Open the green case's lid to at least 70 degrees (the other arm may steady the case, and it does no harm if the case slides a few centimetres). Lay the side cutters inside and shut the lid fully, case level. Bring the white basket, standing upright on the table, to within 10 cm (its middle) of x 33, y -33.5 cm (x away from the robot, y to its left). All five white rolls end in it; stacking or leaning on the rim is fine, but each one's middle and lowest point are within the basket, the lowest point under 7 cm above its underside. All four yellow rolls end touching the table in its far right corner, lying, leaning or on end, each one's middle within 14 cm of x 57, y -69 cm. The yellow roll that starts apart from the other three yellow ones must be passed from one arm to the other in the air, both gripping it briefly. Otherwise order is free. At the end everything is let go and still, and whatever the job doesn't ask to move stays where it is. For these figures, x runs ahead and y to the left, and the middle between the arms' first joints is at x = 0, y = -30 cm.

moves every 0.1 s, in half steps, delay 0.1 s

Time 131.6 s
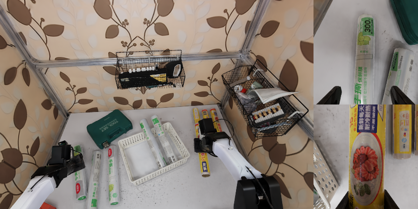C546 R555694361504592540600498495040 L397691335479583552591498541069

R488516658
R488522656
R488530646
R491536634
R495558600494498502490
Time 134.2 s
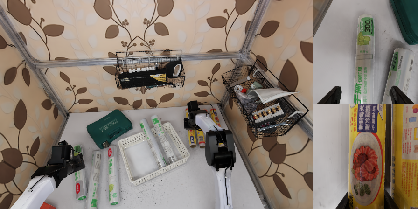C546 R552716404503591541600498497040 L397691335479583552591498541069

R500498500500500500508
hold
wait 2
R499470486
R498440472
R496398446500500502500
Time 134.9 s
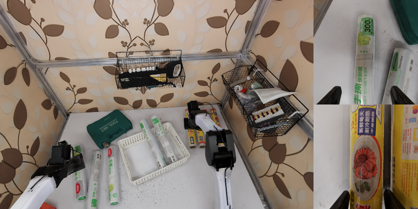C546 R552716404503591541600498497050 L397691335479583552591498541069

R493358423504498504500
R487344399507496513500
R482354381509496517500
R475382364507494522524 L496530502488502495496
R471402362504494524524 L492558503477504490500
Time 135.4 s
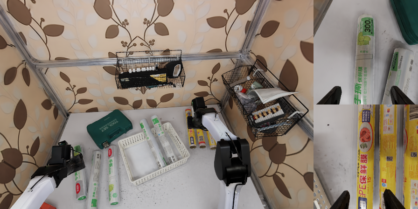C546 R551690385497589545600504499061 L397691335479583552591497541068

R471410364504494526513 L492592505471504488500
R469410366504494526500 L489606507473504486500
R470418378504494526500 L495594508487504491500
R471428390502494524500 L500584506494504494500
R476452414499494520500 L502568502
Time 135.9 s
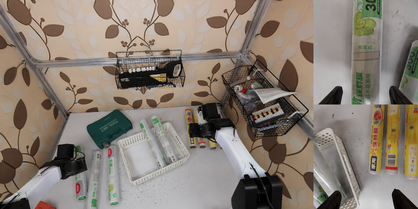C546 R548674364484586549599517503073 L395708335485591538591498541066

R480470433495496514500 L500554506
R487488455493498510500 L498534506
R490498469493500508500 L498524502
R493502478496500506500 L496516498
R493500482 L498516494
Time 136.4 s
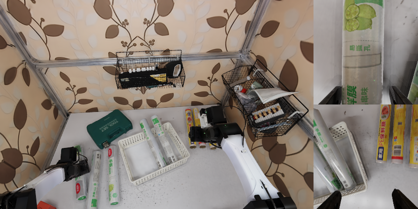C546 R546669355478584549597523506073 L396714337486591540592497540066

R495496484 L499518490
R495492486 L499520488494500500500
R497494488 L499518488
R497496492 L499512492
R498502496 L498504498
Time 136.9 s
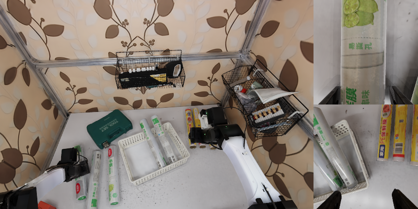C546 R545668354476584549597524505073 L396716336486591539592497539066

hold
hold
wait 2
L500500500500500500469
L500500500500500500469
L500500500500500500484
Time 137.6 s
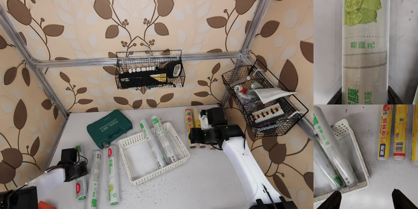C546 R545668353476584548597525505073 L395716336486591538592498540049

L502500500500502498489
L502500500500502498489
L502498500500500500489
L500468498
L500436498
L502384500
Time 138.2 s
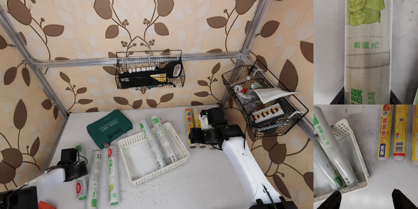C546 R545668353476584548597525505073 L395716335486592537592498539047

L500342506
L523324522510500503490
L549334523510500503490
L593382524508498505490
L618420528510496505490
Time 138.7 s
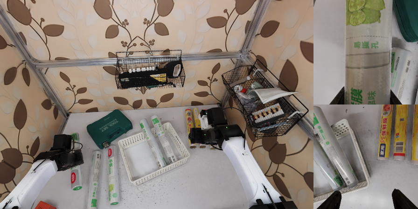C546 R545668353476584548597525505073 L400690340487590541593497537047

L628442539514490507490
L621448552517484509490
L616446564523480510490
L616442570527478510490
L618444570531478510490
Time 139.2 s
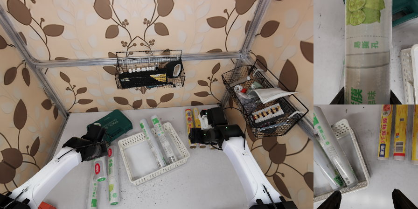C546 R545668353476584548597525505073 L430683348486589544595499531047

L620448570531480510490
L616456566531480510490
L614460566531482510490
L594462558530482508490
L577462549528484508490
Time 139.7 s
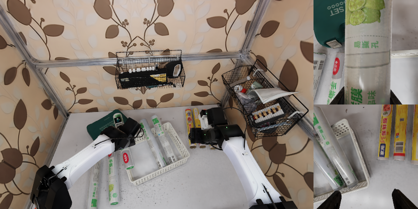C546 R545668353476584548597525505073 L459681361482583553594499534047

L559462540524484508490
L552462536522486507490
L538486525521488509490
L529512512519490509490
L514536501519490509490
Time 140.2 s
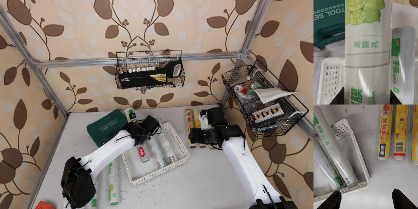C546 R545668353476584548597525505073 L473682368478578558593498536047

L506552500520490507490
L502552502520492505490
L506540506522492503490
L513526513526494502490
L517520513526494502490
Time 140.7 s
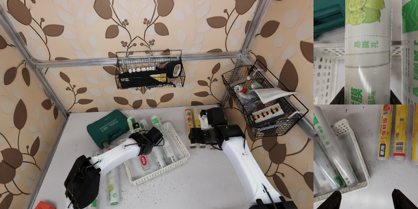C546 R545668353476584548597525505073 L474698364474577559593502538047

L529508520524494502490
L540494527520494501490
L550490531516494499490
L554490530512496499490
L549490521508496501490
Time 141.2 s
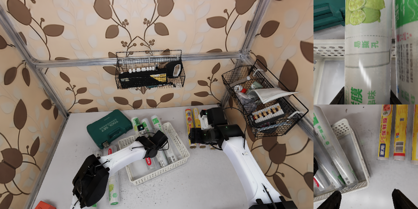C546 R545668353476584548597525505073 L482701369474572565592499539047

L541490517506496502490
L530492508504496502490
L516492501
L504492496
L502492496
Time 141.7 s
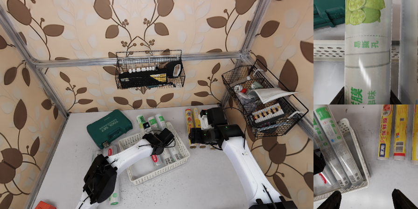C546 R545668353476584548597525505073 L487701371474571565592498539047

L502492496
L502492498
L500490498
L500490502
L498490504
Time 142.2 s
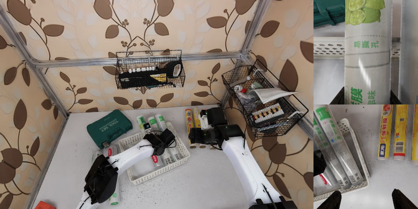C546 R545668353476584548597525505073 L487701370473572564592499540047

L498490506506500500490
L498490506506500500490
L498490506
L498492504
L498494502
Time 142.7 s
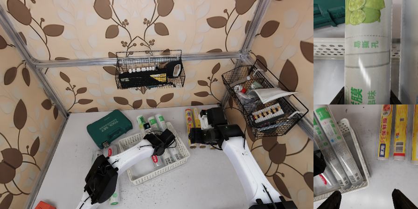C546 R545668353476584548597525505073 L487701371472571565592499540047

L498496500
L498496500
L500492500
L500490500
L500490500
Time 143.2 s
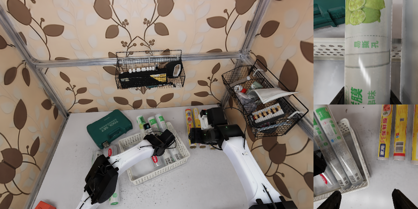C546 R545668353476584548597525505073 L487701371471570565592500540047

L500492500500500498514
L500490500500500498512
L502492500500500498509
L504500496
L502508496
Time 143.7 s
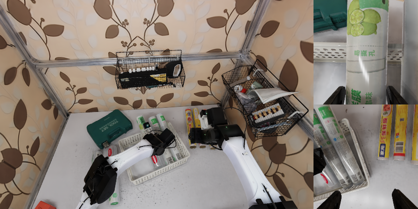C546 R545668353476584548597525505074 L487699371472569567591498540058

L502510496
L509490479
L519470459
L519444427
L514420403496502496500
